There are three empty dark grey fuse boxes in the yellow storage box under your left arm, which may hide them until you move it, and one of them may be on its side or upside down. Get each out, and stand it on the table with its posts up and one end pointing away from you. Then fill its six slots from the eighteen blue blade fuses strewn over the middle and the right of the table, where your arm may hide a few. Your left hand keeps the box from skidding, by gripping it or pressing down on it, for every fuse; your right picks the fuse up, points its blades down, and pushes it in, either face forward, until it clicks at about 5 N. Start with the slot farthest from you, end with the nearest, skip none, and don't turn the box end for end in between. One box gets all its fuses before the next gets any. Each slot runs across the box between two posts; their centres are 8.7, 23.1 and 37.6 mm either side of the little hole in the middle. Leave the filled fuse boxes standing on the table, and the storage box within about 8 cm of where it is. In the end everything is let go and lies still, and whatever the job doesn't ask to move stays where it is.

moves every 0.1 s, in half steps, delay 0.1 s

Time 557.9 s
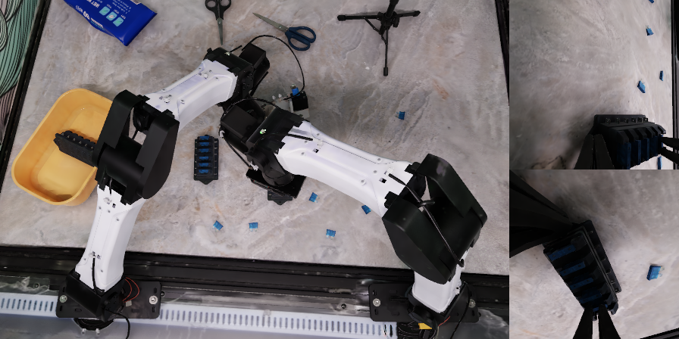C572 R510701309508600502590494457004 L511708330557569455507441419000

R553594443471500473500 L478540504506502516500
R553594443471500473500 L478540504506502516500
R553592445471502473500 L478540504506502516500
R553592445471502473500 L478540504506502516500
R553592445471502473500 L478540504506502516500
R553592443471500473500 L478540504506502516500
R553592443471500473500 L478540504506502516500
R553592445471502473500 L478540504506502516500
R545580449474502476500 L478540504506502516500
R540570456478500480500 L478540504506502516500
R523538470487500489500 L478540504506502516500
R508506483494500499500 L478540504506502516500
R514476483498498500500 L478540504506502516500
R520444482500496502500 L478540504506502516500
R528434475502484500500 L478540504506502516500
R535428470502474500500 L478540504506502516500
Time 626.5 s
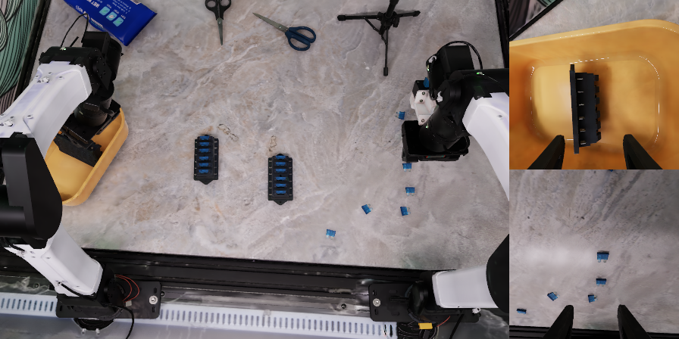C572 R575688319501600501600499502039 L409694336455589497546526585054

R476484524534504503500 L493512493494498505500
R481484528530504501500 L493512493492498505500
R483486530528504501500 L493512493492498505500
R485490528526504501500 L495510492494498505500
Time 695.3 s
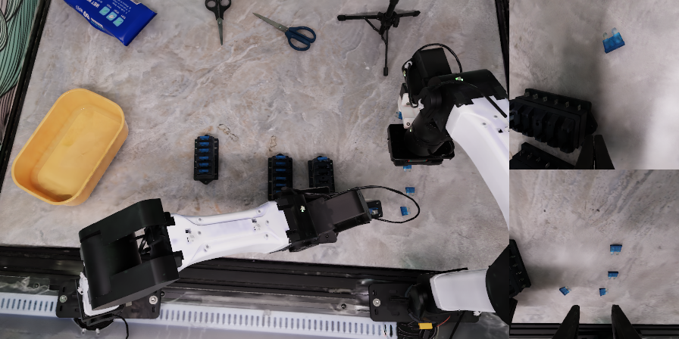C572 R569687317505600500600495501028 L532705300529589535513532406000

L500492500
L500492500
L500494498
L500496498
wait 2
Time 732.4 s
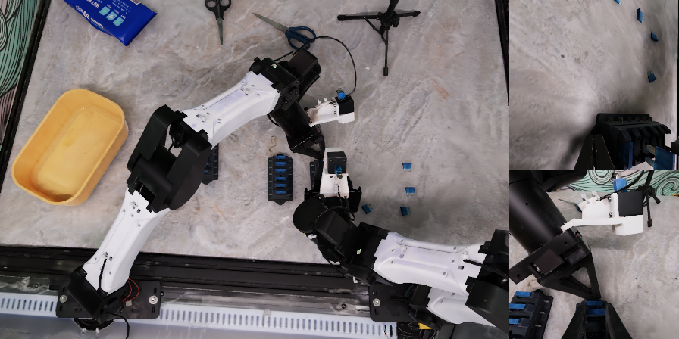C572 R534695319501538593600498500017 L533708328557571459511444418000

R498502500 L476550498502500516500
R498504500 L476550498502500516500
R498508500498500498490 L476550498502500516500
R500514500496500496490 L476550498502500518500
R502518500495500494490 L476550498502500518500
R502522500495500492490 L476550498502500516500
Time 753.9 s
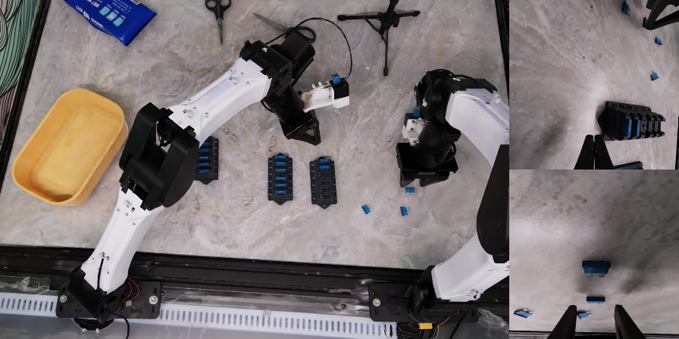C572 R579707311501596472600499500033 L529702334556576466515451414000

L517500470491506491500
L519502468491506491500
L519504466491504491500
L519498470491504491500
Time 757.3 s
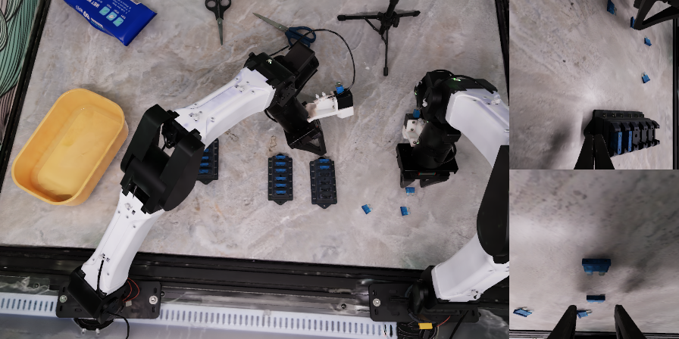C572 R579707310501596472600499500033 L532704329559571462510446416000

R500518504 L507506491
R501518508 L509508489496502498500
R501518508 L507512487494502499500
R501516508 L507516487494502499500
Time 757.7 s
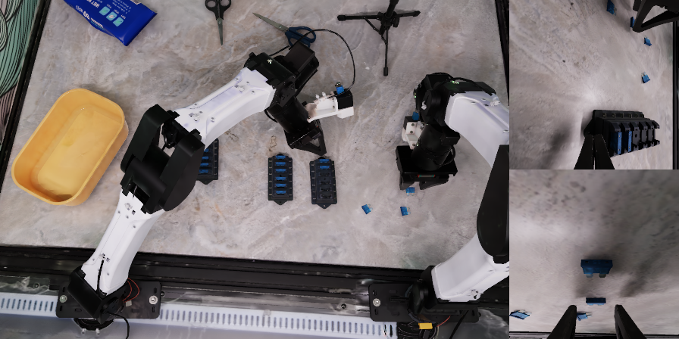C572 R579708310501596472600499500033 L533704329559571462510446416000

R501514506 L507520487492502501500
R501514506 L505522487492502501500
R501512506 L505526487492502501500
R501512506 L503532486490502503500
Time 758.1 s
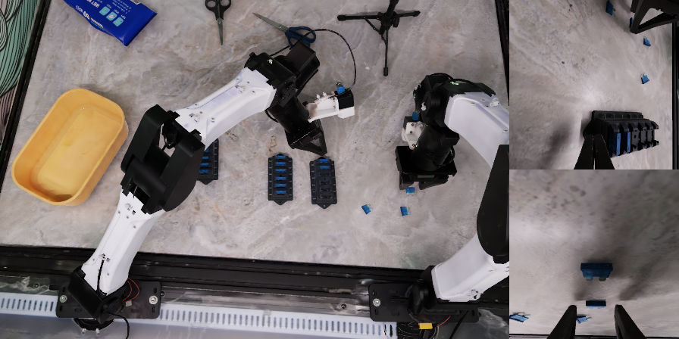C572 R579708310501596472600499500033 L533704329559571462510447416000

R501512506 L503536486490502503500
R500510504 L502540484488502503500
R500510502 L502540484488502503500
R500506500 L503538486488502503500
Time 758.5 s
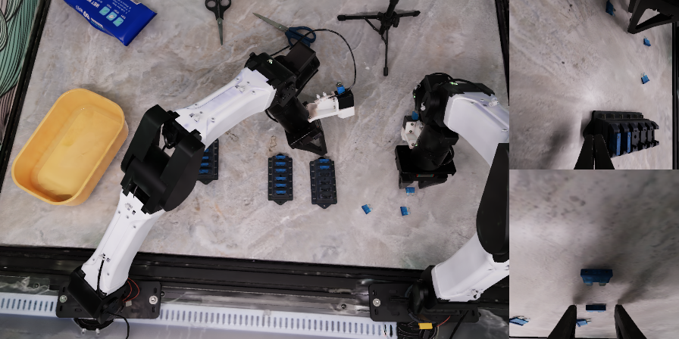C572 R579709310501596473600499500033 L533704329559571462510447416000

L503536486490502503500
L503532486490502503500
L501528486492500503500
L499518490494500501500
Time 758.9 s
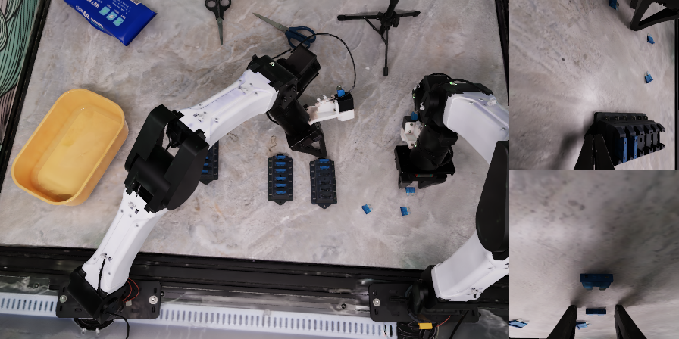C572 R579710311501596473600499500033 L533707328558571460510445417000

L495516494496500502500
L490522499499498506500
L490522501499498506500
L486528501499498510500
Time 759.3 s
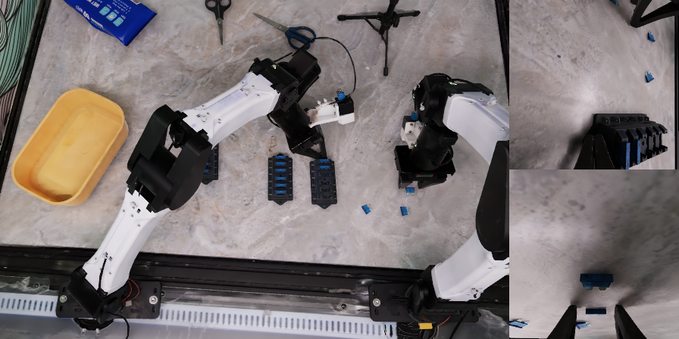C572 R579710311501596473600499500033 L533708327558570458509443418000

L482534502499498512500
L480538504499498514500
L478540504501496514500
L474546505502496516500
L472550505502496518500
L470554505502496520500
L470554505502496522500
L470552505502496522500
L470552505502496522500
L470552505502496520500
L470552505502496520500
L472552503502496520500
L472550503502498520500
L472552503502498520500
R500500500498500500474 L472552503502496520500
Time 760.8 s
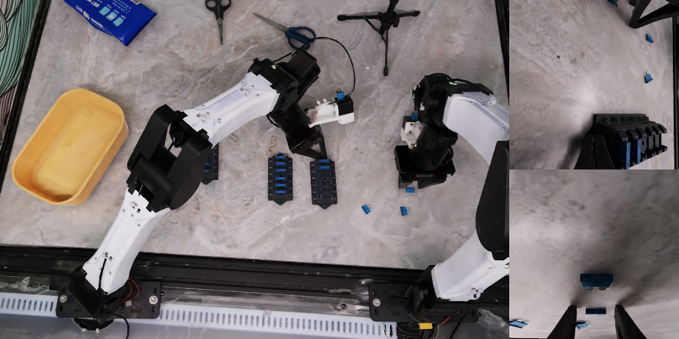C572 R579710311501596473600499500033 L533708327559569458509442419000

R500500500498500500474 L472550503502498520500
R500500500500500500487 L472552503502498520500
R498500500500500500491 L472552503502498520500
R498500500500500500491 L472550503502498520500
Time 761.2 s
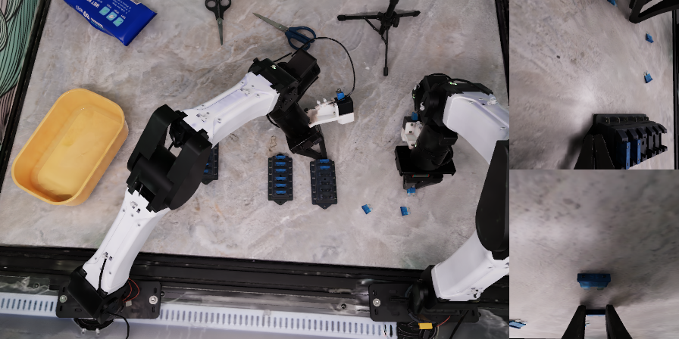C572 R579710310501596472600499500017 L533708327559569457509442419000

R498500500500500500491 L472550503502498520500
R498492502504500502490 L472552503502498520500
R496484502510500501490 L472550503502498520500
R490464501524500502490 L472550503502498520500
R484442502540500500490 L472550503502498520500
R473424509554502501490 L472550503502498520500
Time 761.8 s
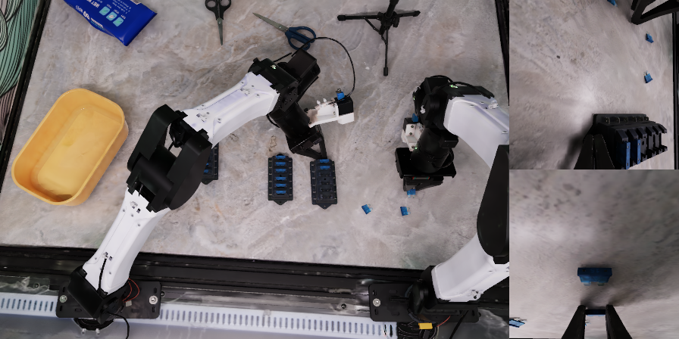C572 R579709309501597475600499500017 L533708327559569457509442419000

R462418518562500500490 L472550503502498520500
R447426517562500500490 L472552503502498520500
R441434514560502502490 L472550503502498520500
R435440516562504502490 L472552503502498520500
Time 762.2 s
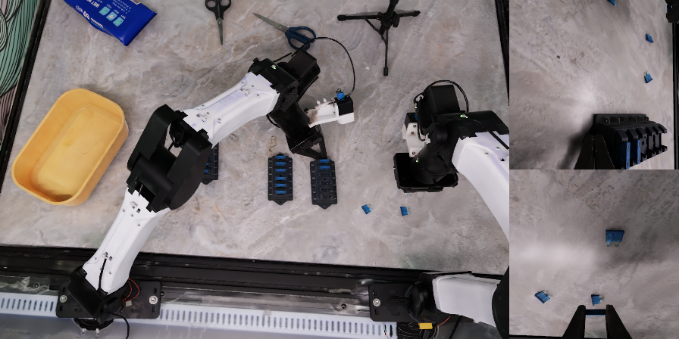C572 R572698308501600502600499502017 L533708327559569457509442419000

R434442519562508502490 L472552503502498520500
R432444523566510501490 L472550503502498520500
R430444525568512501490 L472552503502498520500
R430448527571514503490 L472550503502498520500
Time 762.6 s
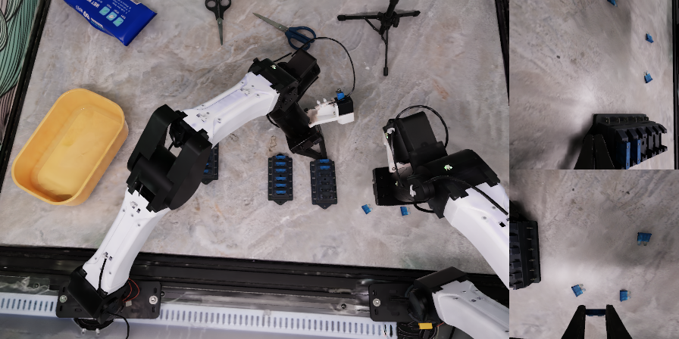C572 R560692305500596527600498506017 L533708327559569457509442419000

R431446533571516505490 L472550503502498520500
R433448539573520509490 L472552503502498520500
R434446543575520511490 L472552503502498520500
R436448545578520512490 L472550503502498520500
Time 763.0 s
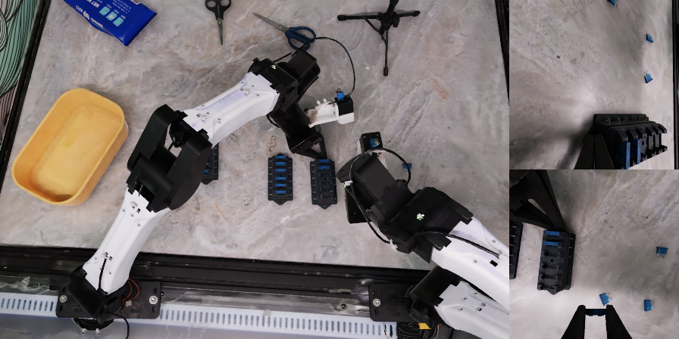C572 R548690304501586551599494509017 L533708327559569457509442419000

R438446546580520516490 L472552503502498520500
R444450548580518516490 L472552503502498520500
R451450549580518520490 L472550503502498520500
R459452550574516521490 L472550503502498520500
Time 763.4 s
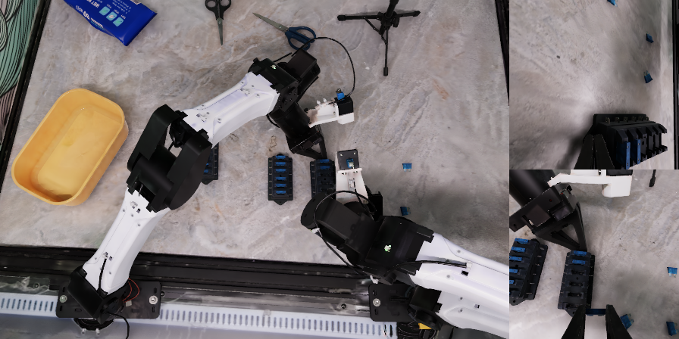C572 R539690306502568573599489508017 L533708327559569457509442419000

R465454550571514523490 L472552503502498520500
R472462547557512525490 L472552503502498520500
R476470543545508524490 L472550503502498520500
R479462534532506521490 L472552503502498520500
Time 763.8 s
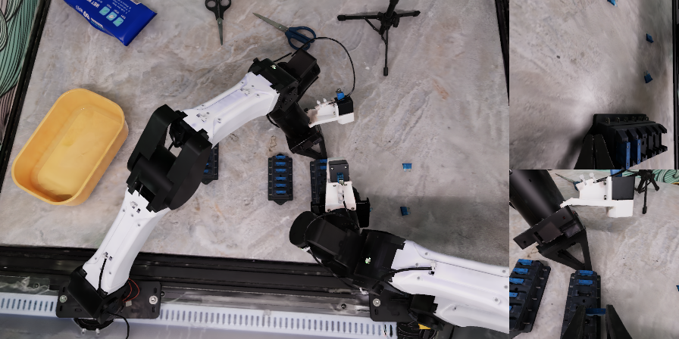C572 R536693310503550587599489503017 L533708327559569457509442419000

R481466530526506520490 L472552503502498520500
R485470528522506518490 L472550503502498520500
R492480525517506514490 L472550503502498520500
R496482522517506512490 L472552503502498520500
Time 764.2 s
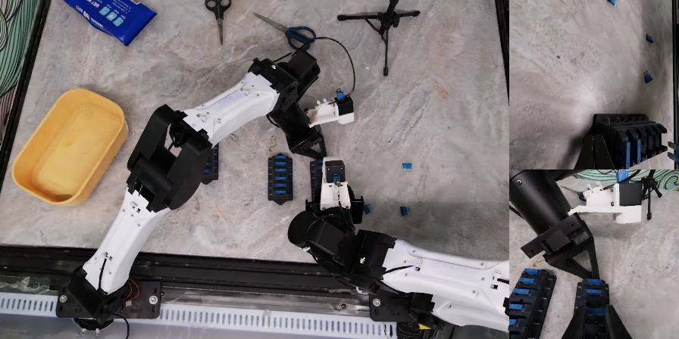C572 R534694313501545590600492503017 L533708327559569457509442419000

R494480521516506515490 L472552503502498520500
R492478519515504513490 L472550503502498520500
R494478517515504513490 L472550503502498520500
R493478515513504513490 L472552503502498520500
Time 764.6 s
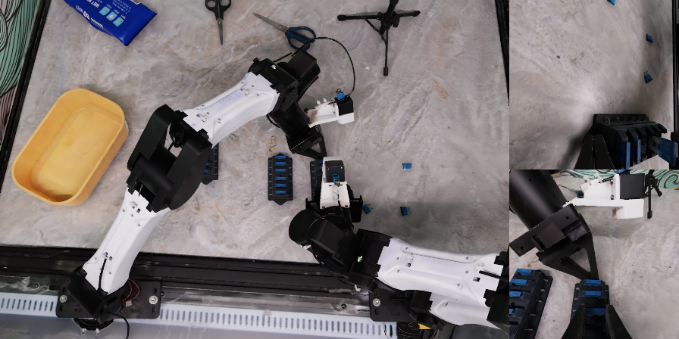C572 R534696314501543590600493502017 L533708327559569457509442419000

R493478513513504513490 L472550503502498520500
R493476513513504513490 L472550503502498520500
R493474513513504511490 L472552503502498520500
R495472511511504511490 L472550501502498520500
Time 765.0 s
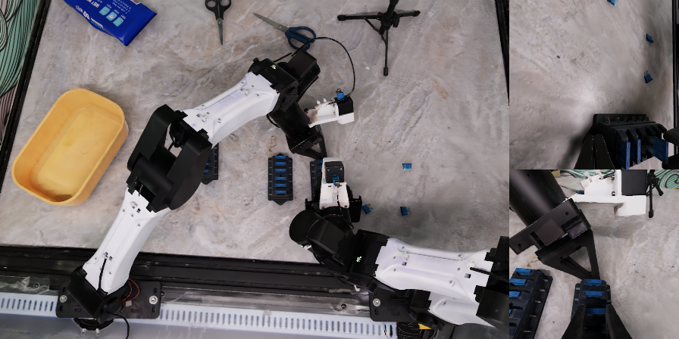C572 R534698314501543590600493502017 L533708327559569457509442419000

R495470511511504511490 L472552501502498520500
R495470511511504511490 L472550503502498520500
R495470511511506511490 L472550503502498520500
R497472510511504511490 L472550503502498520500
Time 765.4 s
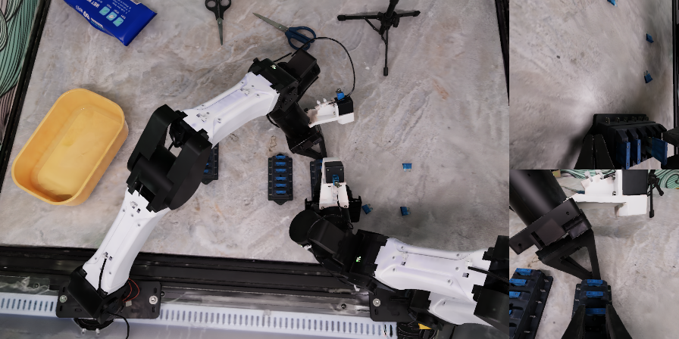C572 R534698314500542591600494502017 L533708327559569457509442419000

R497474508509504509490 L472552503502498520500
R499480506507504507490 L472552503502498520500
R500490504 L472550503502498520500
L472550503502498520500
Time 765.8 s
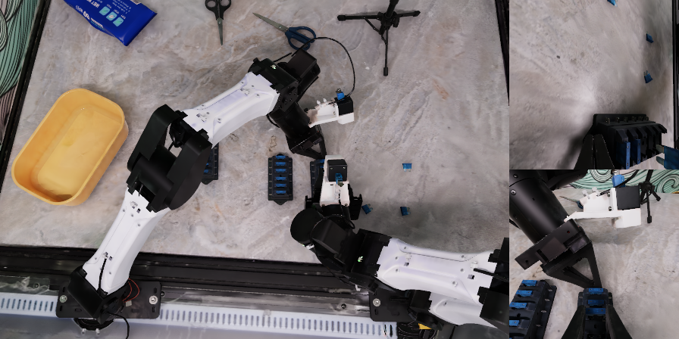C572 R534695315500539592600498500017 L533708327559569457509442419000

L472552503502498520500
L472552503502498520500
L472552503502498520500
R496502500 L472552503502498520500
R496504500 L472550503502498520500
R498508500498500498490 L472552503502498520500
R498514500497500494490 L472552503502498520500
R500516500497500494490 L472550503502498520500
R500518500497500492490 L472550503502498520500
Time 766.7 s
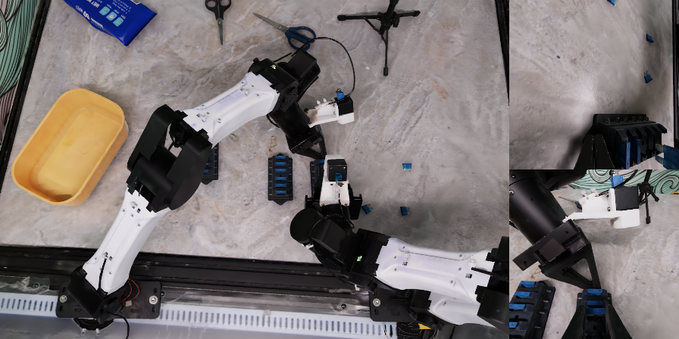C572 R534695316501539592600497500017 L533708327559569457509442419000

R500516500497498494490 L472552503502498520500
R500516500495498494490 L472550503502498520500
R500518498495498494490 L472550503502498520500
R500522498493498495490 L472550503502498520500
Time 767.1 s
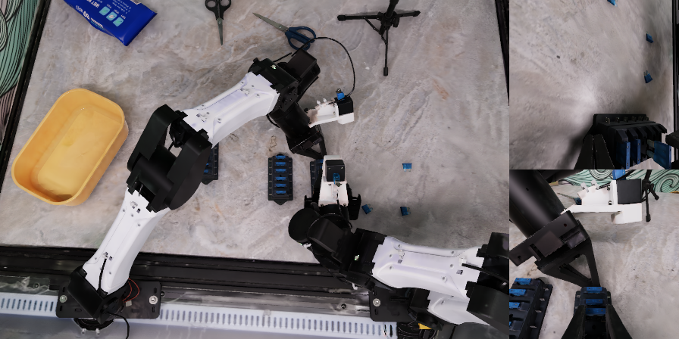C572 R534697316502539592600495499017 L533708327559569457509442419000

R498522496493496495490 L472552501502498520500
R498518498494496497490 L472550503502498520500
R498516498494496497490 L472552503502498522500
R498516496494496497490 L472552503502498520500
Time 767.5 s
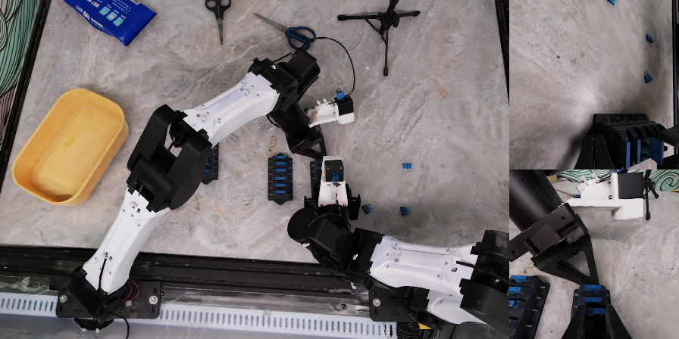C572 R534698316503540592600494499017 L533708327559569457509442419000

R498516496494496497490 L472552503502498520500
R498514496494496497490 L472550503502498520500
R498514496494496497490 L472550503502498520500
R498514496494496497490 L472552503502498520500
R498514496494496497490 L472552503502498520500
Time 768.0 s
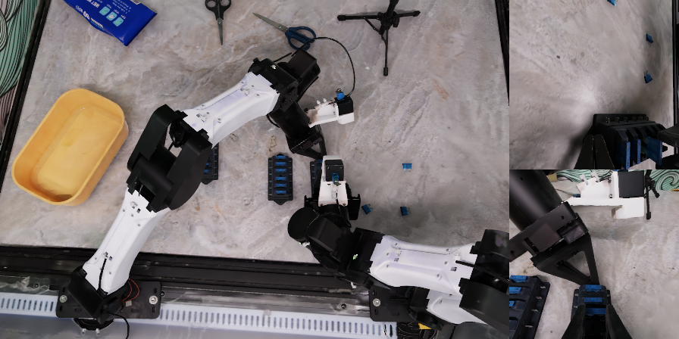C572 R534698316503541591600494500017 L533708327559569457509442419000

R498510496 L472550503502498520500
R500506498 L472550503502498520500
L472552503502498520500
L472552503502498520500
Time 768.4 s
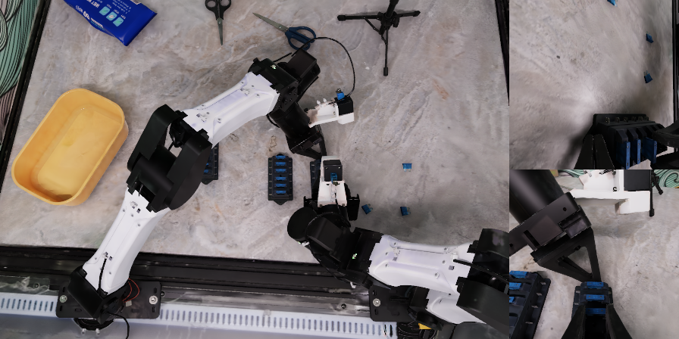C572 R534699316502542591600494501017 L533708327559569457509442419000

L472552503502498520500
L472550503502498520500
L472550503502498520500
L472550503502498520500
L472552503502498520500
L472552503502498522500
L472550503502498520500
R498500500502500502504 L472550503502498520500
R496500502504502504500 L472550503502498520500
R494498505507502505514 L472550503502498520500
R493496507507502509500 L472550503502498520500
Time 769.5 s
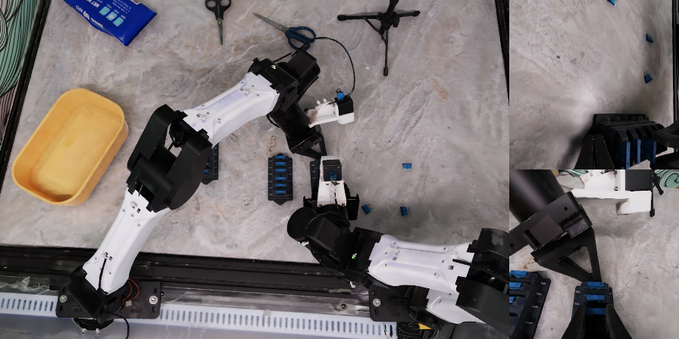C572 R534699316502542591600493501019 L533708327559569457509442419000

R492494505507502509508 L472552503502498522500
R492484505509502511500 L472552503502498522500
R492466505509502511500 L472550503502498520500
R492450505509502513500 L472550505502496520500
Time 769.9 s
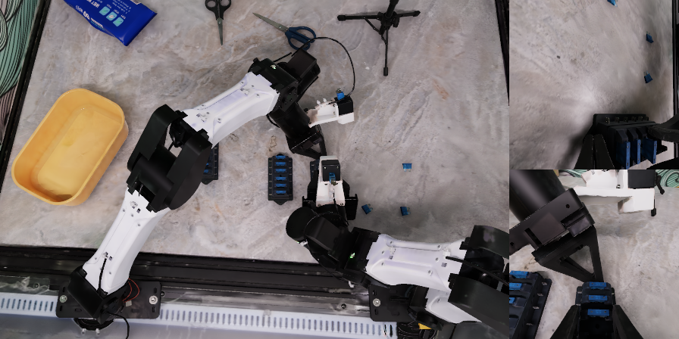C572 R533700316502542591600494501029 L533708327559569457509442419000

R498434504507502511500 L472552503502498522500
R500426504505502508500 L472552503502498520500
R516444498494502503500 L482522504503498512500
R533466493486502497500 L491494507506498503500
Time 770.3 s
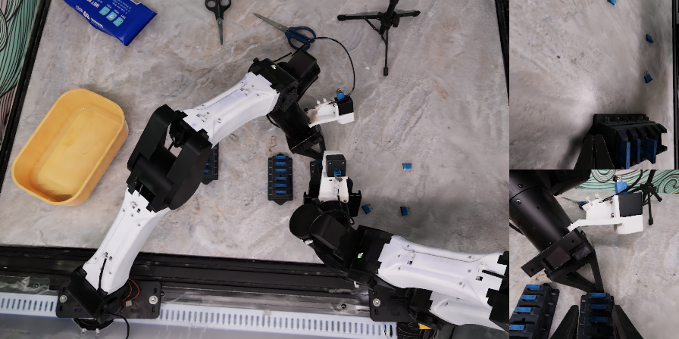C572 R533692316500540592600499501029 L533708327559569457509442419000

R545484488479502494500 L501466508508500495500
R535494488483502496500 L503460510507500493500
R547496483476502498500 L501454512511500493500
R562496480468502501500 L499448514513500491500
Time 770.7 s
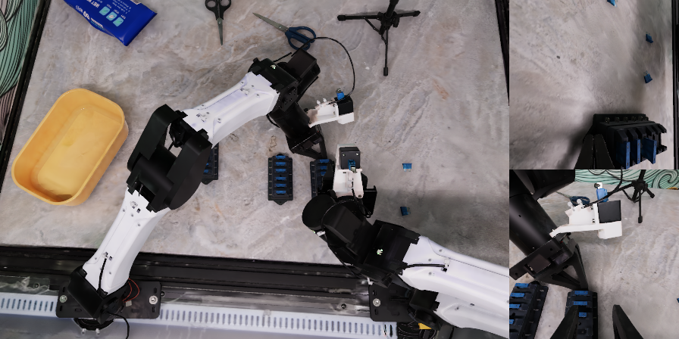C572 R539689315502549587600495500029 L533708327559569457509442419000

R564490480470502505500 L498446516513500491500
R564492476466500503500 L496430520517500488500
R565500469460494500500 L496412524521500486500
R560502474462494498500 L494406525521500484500
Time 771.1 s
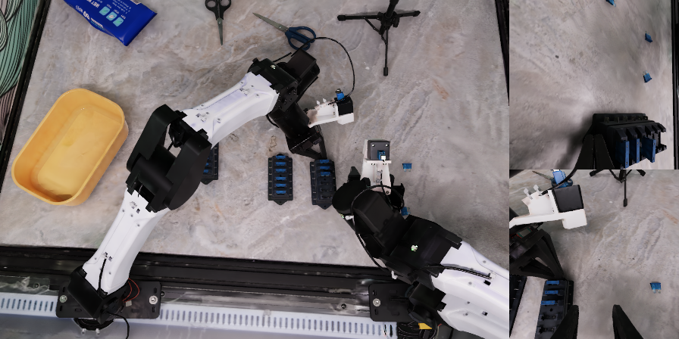C572 R551688313505562578600497496029 L533707327559569458508443418000

R560498472458492500500 L488402521527500489500
R557500470452490501500 L481408512530500497500
R546498477448490501500 L474420497539500508500
R526498481446486503500 L470428485548500517500
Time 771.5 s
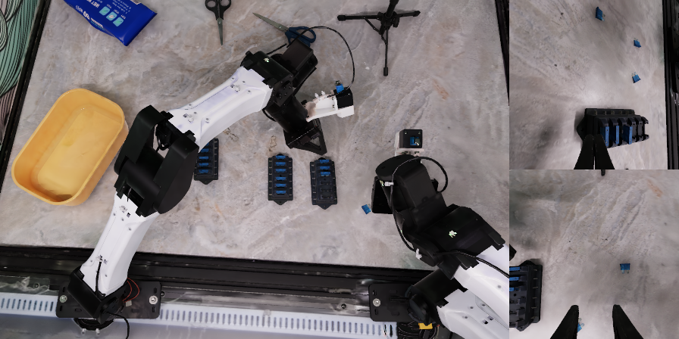C572 R564687310508578562600496492029 L532699328560571463507449414000

R507502489446484503500 L470438479555502523500
R501508492444486504500 L478444476559502524500
R503504494446488503500 L482454480561500524500
R506496495448490503500 L479460486561498524500
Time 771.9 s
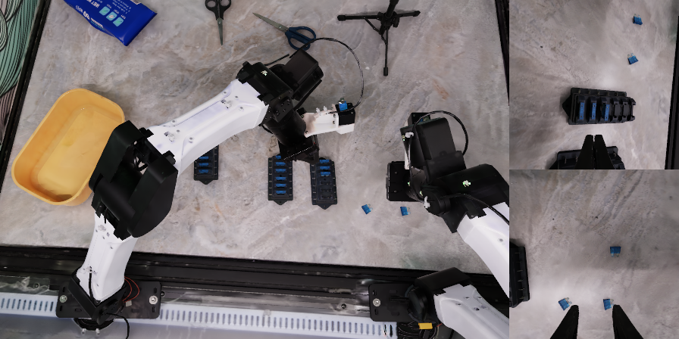C572 R568688309507593535600494496029 L527695321548584475509467406000

R508494495452492503500 L479462490561496524500
R509496493452494503500 L481460494562494522500
R507498489460496502500 L481458494562492522500
R505498487468496501500 L483456494562492520500
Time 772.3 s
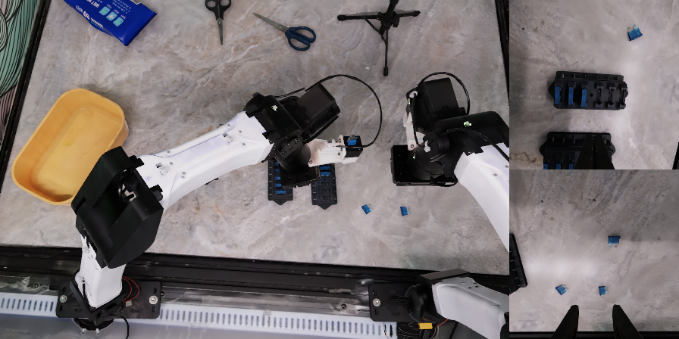C572 R570687311505599510600495498029 L524695313533594494508491401000

R501496488482496502500 L491458493562492520500
R501496488490496501500 L495462490562492520500
R499496494 L507470487562490520500
R498496498 L514474483562490518500
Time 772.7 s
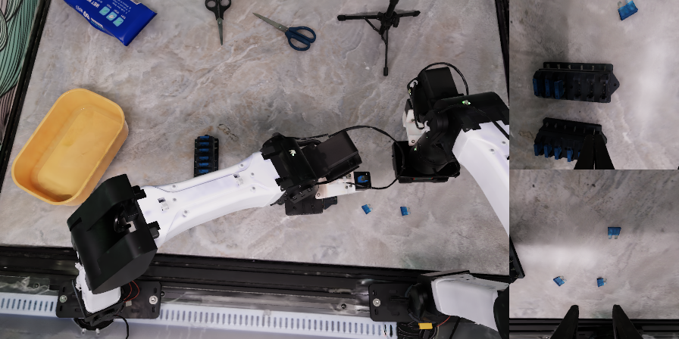C572 R571687309505600500600495500029 L523695305518597517504516401000

R498496502 L520480482562488518500
R498496504 L520492482560488522500
R498496504 L519500492556488521500
L516498500552488517500
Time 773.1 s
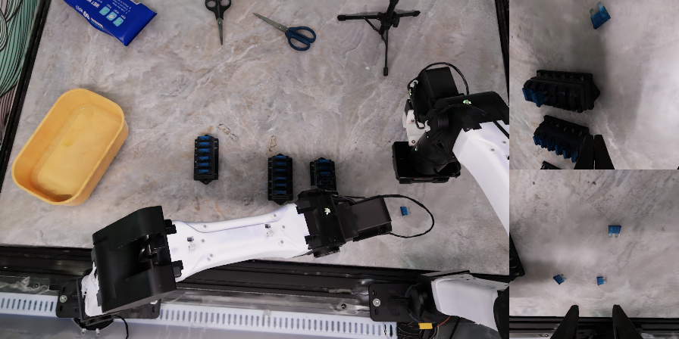C572 R571687309505600500600495501029 L528698296508591540497540408000

L506482518539486506500
L507480529530488499500
L508482535522490496500
L512486535520492494500
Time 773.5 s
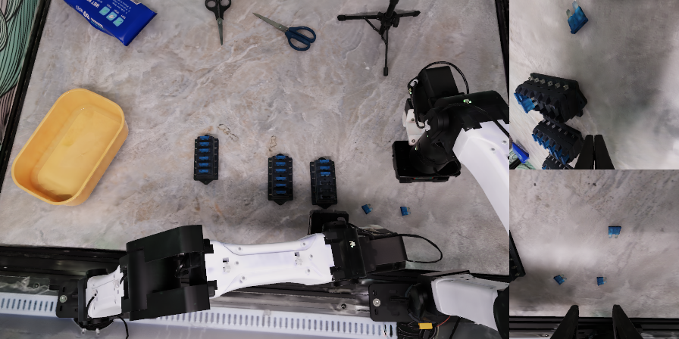C572 R571687309505600500600495501029 L530702293500586551494551414000

L513492533516492494500
L513490533515492492500
L515486533513492491500
L515480533513492489500
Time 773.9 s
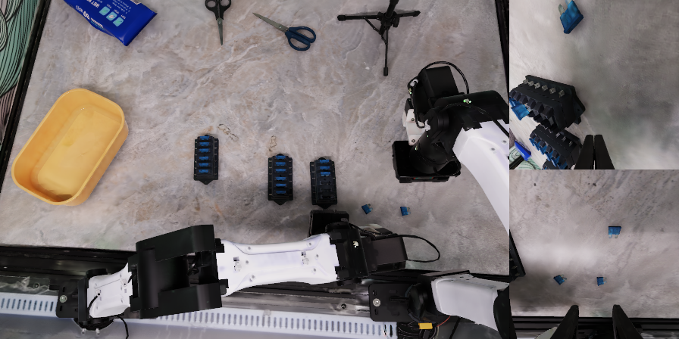C572 R571687309505600500600495501029 L530705294498585553493553415000

L515480533513494489500
L515482533513494489500
L515482531513494489500
L511484529513494491500
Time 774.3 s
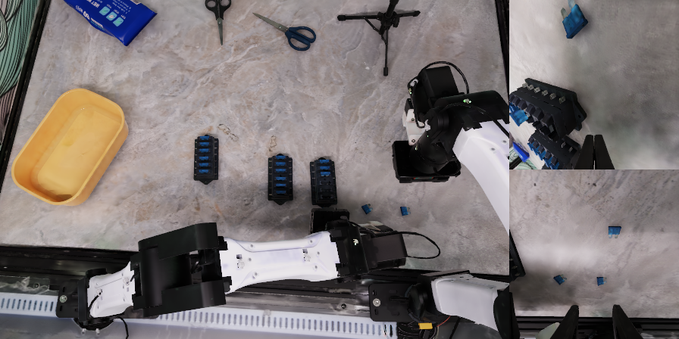C572 R571687309505600500600495501029 L531706295498585553495553416000

L509480527511496493500
L507478525511496493500
L505478526512496495500
L505478526512496495500
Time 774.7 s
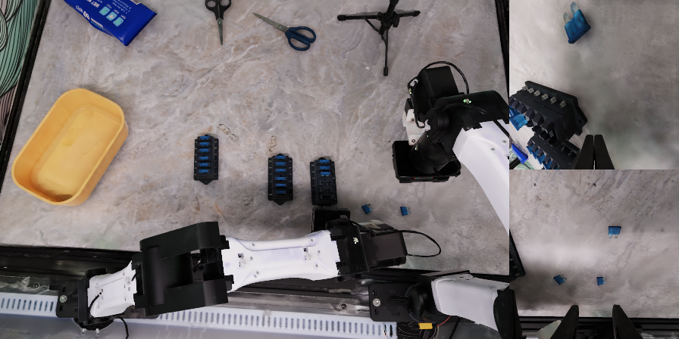C572 R571687309505600500600495501029 L532707296499584554496554416000

L504478524512496495500
L504478522510496495500
L505482514508498495500
L507484507506498495500
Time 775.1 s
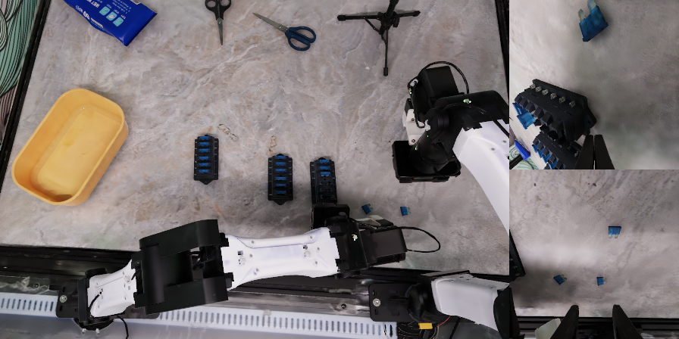C572 R571687309505600500600495501029 L531706298499583556497556417000

L506486503
L506488499
L504492498
L502494498
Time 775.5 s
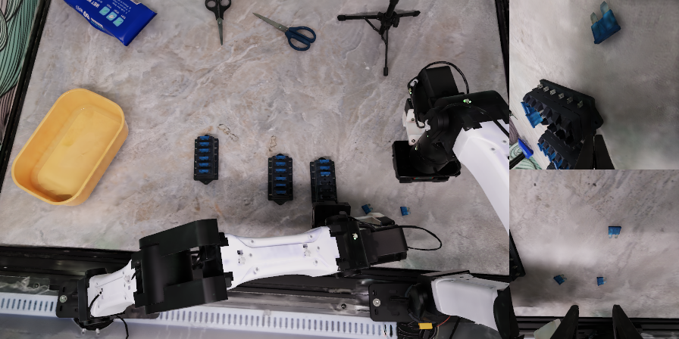C572 R571687309505600500600495501029 L532705299499581558498558419000

L502494498
L502494498
L502494498
L502494498
L500496498
L500496498
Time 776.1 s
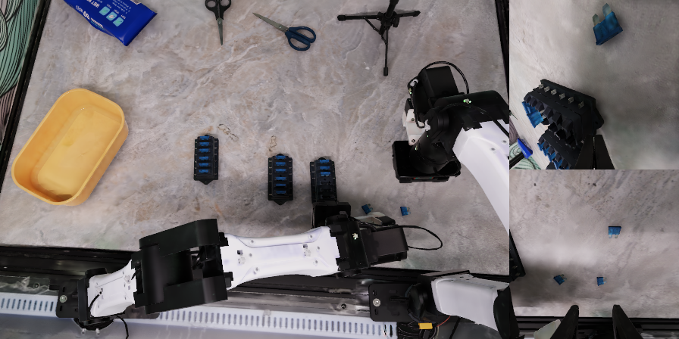C572 R571687309505600500600495501029 L532705299499581558499558419000

L500496498
L500496498
hold
hold
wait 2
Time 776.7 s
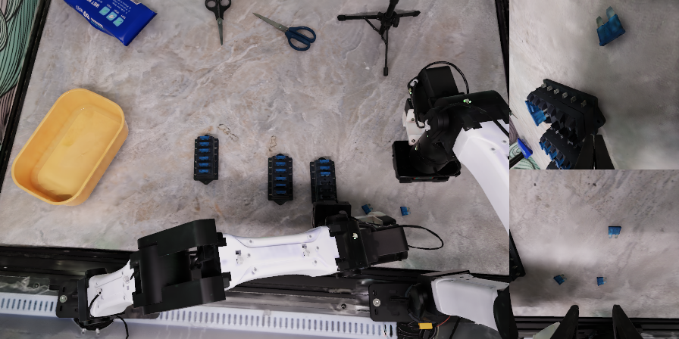C572 R571687309505600500600495501029 L532704299500581558500558419000

hold
R486500501 L498502502
R472500503 L500502504
R446504507 L501502506502500500500
R425508509 L503502508
R423510510500506500500 L503504510504500500500
R419512512502510500500 L503504510
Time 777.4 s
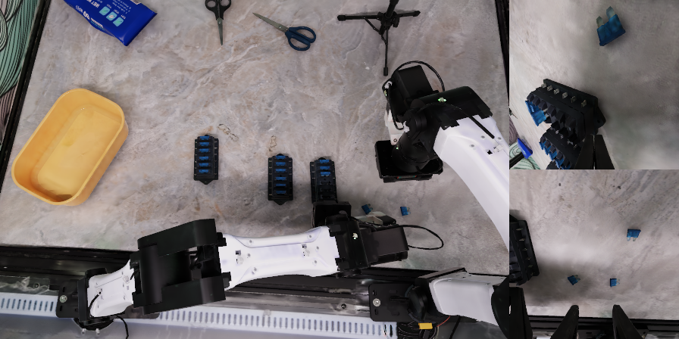C572 R562688310505600499600495505029 L532704299500581558500558419000

R419514516504512502500 L501506512
R413516519504512502500 L501506512
R437514516504512502500 L499508512
R437516518504512502500 L497510512
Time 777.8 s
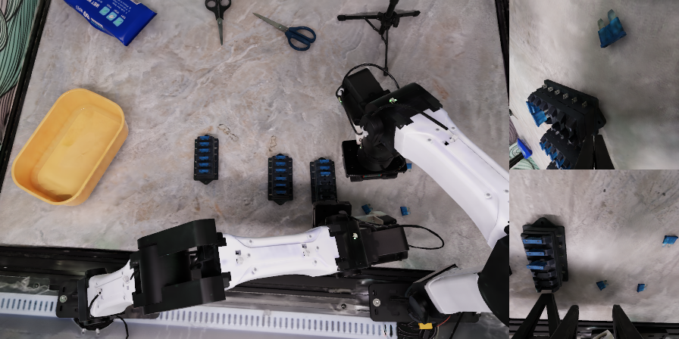C572 R549690311506600498600494506029 L532704300500581559500559419000

R436520518504512502500 L497512512
R432520519502510502500 L495514511504500504500
R441522516502508502500 L493518509505500506500
R457522514502510502500 L491522509503500508500
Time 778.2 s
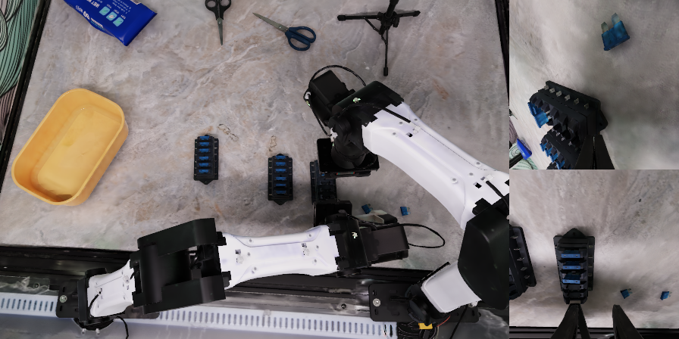C572 R539693313506600498600494504029 L533704300501581559501559419000

R473520513504508502500 L491526507503500510500
R481520510504506502500 L489530507503500510500
R487516507504506502500 L489534507501500510500
R490514505 L491538507501500510500
